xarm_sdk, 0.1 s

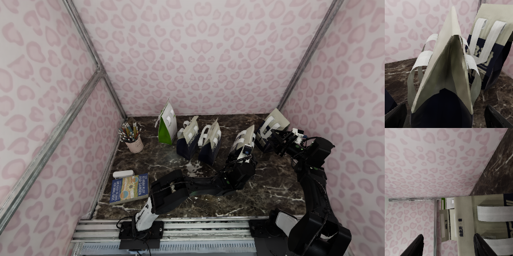R 329 -307 294, 80 59 -8, -5 -7 -100, 53. L 297 -193 196, 90 -39 -19, -40 -92 -1, 85. Camera -110 57 893, 64 0 -77, -1 -100 -1
right.set_servo_cartesian([329.2, -307.4, 294.0, -94.8, -1.3, -53.5])
right.set_gripper_position(504)
left.set_servo_cartesian([297.1, -193.4, 195.5, -178.2, -79.0, -25.3])
left.set_gripper_position(807)

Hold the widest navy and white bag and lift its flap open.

right.set_servo_cartesian([330.2, -308.2, 293.7, -94.8, -1.5, -53.8])
right.set_gripper_position(511)
left.set_servo_cartesian([301.8, -197.2, 191.6, -174.3, -78.6, -30.2])
left.set_gripper_position(618)
